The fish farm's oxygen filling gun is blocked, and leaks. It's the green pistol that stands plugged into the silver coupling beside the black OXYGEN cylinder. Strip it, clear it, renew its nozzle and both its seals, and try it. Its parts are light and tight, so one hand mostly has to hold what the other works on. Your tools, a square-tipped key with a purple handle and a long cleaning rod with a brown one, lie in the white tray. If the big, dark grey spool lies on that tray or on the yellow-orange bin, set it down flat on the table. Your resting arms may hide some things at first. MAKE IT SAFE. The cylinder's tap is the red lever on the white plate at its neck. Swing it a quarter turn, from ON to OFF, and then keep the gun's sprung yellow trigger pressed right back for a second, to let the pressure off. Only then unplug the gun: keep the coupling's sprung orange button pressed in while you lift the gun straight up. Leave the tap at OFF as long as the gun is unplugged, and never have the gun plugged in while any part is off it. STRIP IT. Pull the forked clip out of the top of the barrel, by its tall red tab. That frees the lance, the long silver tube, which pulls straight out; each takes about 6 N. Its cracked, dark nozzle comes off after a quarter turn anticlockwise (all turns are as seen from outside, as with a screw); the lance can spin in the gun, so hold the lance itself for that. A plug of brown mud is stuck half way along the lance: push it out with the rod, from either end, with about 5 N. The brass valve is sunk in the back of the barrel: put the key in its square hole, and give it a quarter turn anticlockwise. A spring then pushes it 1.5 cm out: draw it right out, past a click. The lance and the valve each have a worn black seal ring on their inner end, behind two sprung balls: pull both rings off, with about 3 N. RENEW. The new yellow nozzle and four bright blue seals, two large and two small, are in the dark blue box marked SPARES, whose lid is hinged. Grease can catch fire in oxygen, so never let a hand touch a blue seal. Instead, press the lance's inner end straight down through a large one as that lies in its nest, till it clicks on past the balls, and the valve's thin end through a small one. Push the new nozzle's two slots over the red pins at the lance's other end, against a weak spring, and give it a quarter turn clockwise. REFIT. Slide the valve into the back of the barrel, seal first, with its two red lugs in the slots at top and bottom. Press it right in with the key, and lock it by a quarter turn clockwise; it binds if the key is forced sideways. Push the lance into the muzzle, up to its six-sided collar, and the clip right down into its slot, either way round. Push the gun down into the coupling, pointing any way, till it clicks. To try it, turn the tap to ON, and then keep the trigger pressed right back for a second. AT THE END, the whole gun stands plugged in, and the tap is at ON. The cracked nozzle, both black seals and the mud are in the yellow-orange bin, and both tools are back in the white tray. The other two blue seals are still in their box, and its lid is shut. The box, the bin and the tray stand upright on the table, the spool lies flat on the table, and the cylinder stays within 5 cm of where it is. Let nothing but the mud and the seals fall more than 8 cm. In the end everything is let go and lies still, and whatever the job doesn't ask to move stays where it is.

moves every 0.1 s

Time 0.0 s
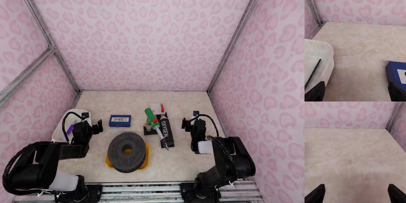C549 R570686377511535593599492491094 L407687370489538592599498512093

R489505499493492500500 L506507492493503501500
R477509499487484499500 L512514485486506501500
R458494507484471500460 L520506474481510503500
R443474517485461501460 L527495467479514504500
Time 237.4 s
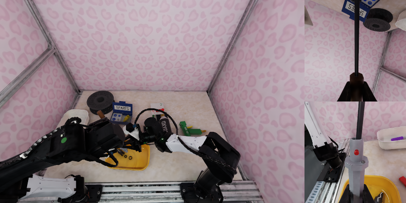C549 R463662319404523482487523596017 L450622331487545589408528473018

R508513498493499492490 L504509498502499499490
R506513499495499493490 L502505499
R505511501496500494490 L501502499502500500490
R505511501497500495490
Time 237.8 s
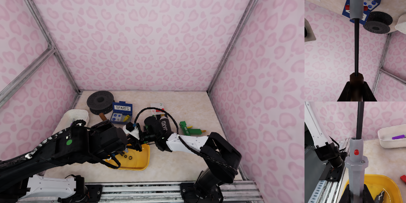C549 R464662319405524481487525596017 L451625331488545588408528473018

R505512500497500495490 L499498500
R505512500497500495490 L499498500
R505512500497500495490 L499498500
R504512500496500495490 L499498500
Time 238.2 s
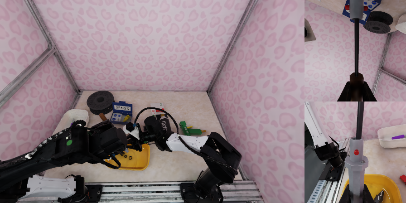C549 R464662319405524481487524596017 L451625331488545589408528473018

R504511500496500495490 L499498500
R504511499496500495490 L499498500
R503511499496500496490 L498497500
R503511499496500496490 L498497501
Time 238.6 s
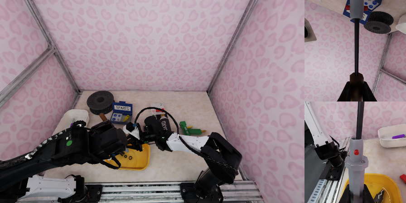C549 R464662319405525480486524596017 L451625331488544589408529473018

R502510499496500496490 L498497501
R502510499496500496490 L498498501
R502510499497501496490 L498498501
R502510499497501497490 L498498501
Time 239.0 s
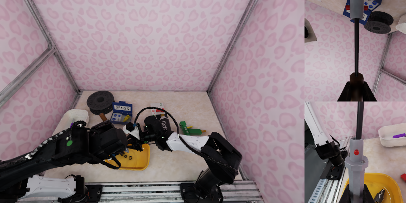C549 R464662319405525480486525596017 L451625331488544589408528473018

R502509499497501497490 L498497501
R502509499497501497490 L498497500
R502509499498501497490 L498497500
R501509499498501497490 L498497500
R502509500498501497490 L498497501
R502508500498501497490 L498497500
